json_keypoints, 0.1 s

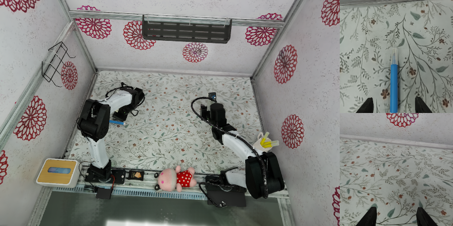R 366 -199 176, 88 16 -44, 18 -98 0, 49. L 322 304 93, 7 64 -77, 99 -12 -1, 49. Camera -193 -28 983, 53 3 -85, 6 -100 1
{"right": {"points": [260.2, -217.9, 229.2, 360.2, -164.8, 176.5, 372.4, -232.9, 176.3]}, "left": {"points": [313.9, 227.9, 185.3, 356.3, 299.9, 92.6, 287.7, 308.3, 93.5]}}

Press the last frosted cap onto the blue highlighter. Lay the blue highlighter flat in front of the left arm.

{"done": true}
